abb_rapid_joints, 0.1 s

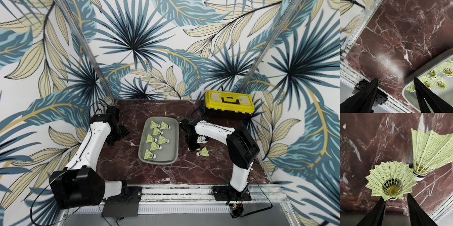R joints 37 113 77 -63 -2 111, 253 -101 36, -14 -5 -99, -95 -27 15, 42. L joints 5 81 70 -72 -6 -39, 261 344 159, 12 11 -99, 70 -72 0, 74. Camera -43 58 798, 62 -2 -78, -1 -100 2
T_ROB_R: MoveAbsJ [37.2,112.7,77.4,-62.5,-1.7,111.1], vmax, fine, tool0;
T_ROB_R: g_MoveTo 42.5;
T_ROB_L: MoveAbsJ [4.8,80.9,70.5,-71.8,-5.5,-39.0], vmax, fine, tool0;
T_ROB_L: g_MoveTo 73.7;

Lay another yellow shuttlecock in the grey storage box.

T_ROB_R: MoveAbsJ [37.5,114.8,76.0,-57.9,-1.9,110.8], vmax, fine, tool0;
T_ROB_R: g_MoveTo 43.6;
T_ROB_L: g_MoveTo 73.9;
